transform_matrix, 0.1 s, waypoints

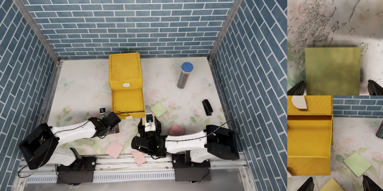R 194 -82 139, 95 6 -32, 7 -100 2, 69. L 191 155 24, 36 5 -93, 16 -99 1, 92. Camera -144 -44 986, 50 -2 -87, -3 -100 0
right matrix: 0.313 0.072 0.947 0.194 0.042 -0.997 0.062 -0.082 0.949 0.020 -0.315 0.139; gripper: 0.069
left matrix: 0.921 0.158 0.356 0.191 0.150 -0.987 0.049 0.155 0.359 0.008 -0.933 0.024; gripper: 0.092

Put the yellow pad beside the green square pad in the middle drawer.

right matrix: 0.315 0.066 0.947 0.194 0.037 -0.998 0.057 -0.082 0.948 0.017 -0.317 0.139; gripper: 0.070
left matrix: 0.932 0.155 0.329 0.188 0.141 -0.988 0.065 0.159 0.335 -0.014 -0.942 0.019; gripper: 0.093
